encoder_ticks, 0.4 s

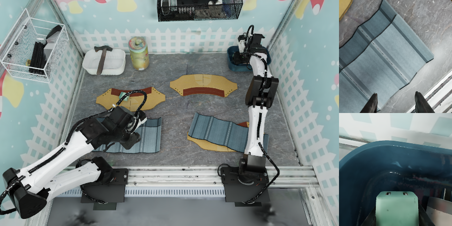R joints -10 159 146 -38 -14 -16, 667 -384 38, 65 12 -75, 18 -98 1, 40. L joints -45 48 42 -58 -1 1, 142 166 133, 30 -30 -91, -70 -71 0, 42. Camera -169 4 902, 48 1 -88, -1 -100 -2
1936,3859,3714,1619,1886,1861,40,1538,2597,2524,1385,2041,2064,42

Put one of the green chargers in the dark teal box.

1936,3854,3704,1620,1886,1862,14,1538,2597,2524,1385,2041,2064,42
